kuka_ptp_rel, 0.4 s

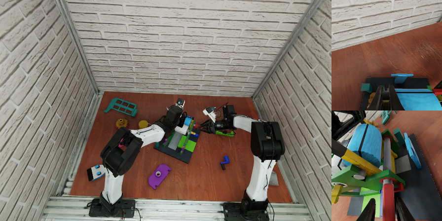R joints 4 122 77 -26 -64 -32, 414 -126 77, 8 90 -42, 76 -33 -56, 32. L joints -37 111 71 12 -12 -6, 458 -1 149, 81 -36 -47, -40 -92 0, 9. Camera -111 93 905, 61 -2 -79, 2 -100 4

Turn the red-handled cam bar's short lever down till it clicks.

R: PTP_REL {A1 -0.06, A2 0.19, A3 0.23, A4 -0.37, A5 -0.19, A6 0.00}
R: GRIP(32.3)
L: GRIP(0.0)
